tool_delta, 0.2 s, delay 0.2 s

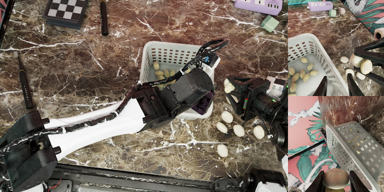R 226 712 277, -55 48 69, 1 83 -56, 40. L 164 712 276, 62 61 49, 73 -23 -64, 31. Camera 883, -1 94 33, 100 1 0

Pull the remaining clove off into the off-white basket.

R500500500500500499460 L502544475504513489501
